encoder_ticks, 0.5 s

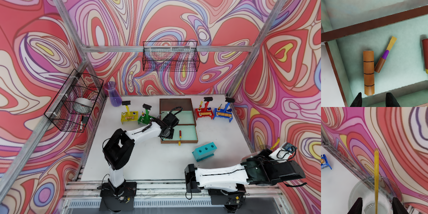R joints -91 22 44 -51 -38 -20, 101 -467 266, 61 -70 -37, -75 -66 1, 36. L joints -47 106 76 -40 -10 -29, 310 20 75, 35 -13 -93, -25 -97 4, 26. Camera -122 58 885, 64 0 -77, -1 -100 -1
1016,2297,2554,1466,1613,1820,36,1514,3254,2915,1593,1939,1718,26

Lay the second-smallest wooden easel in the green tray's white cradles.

1016,2297,2554,1466,1613,1820,37,1517,3265,2926,1570,1931,1717,27
